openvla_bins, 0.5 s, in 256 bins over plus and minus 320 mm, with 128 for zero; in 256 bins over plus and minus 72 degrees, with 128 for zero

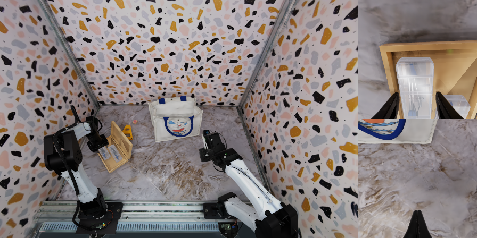R 142 177 816, -13 11 99, 98 -15 15, 0. L -483 186 960, -8 61 79, 76 -48 44, 50. Camera 884, 2 -65 -76

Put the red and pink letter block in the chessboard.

128 128 128 128 128 128 0 135 78 117 150 148 152 138
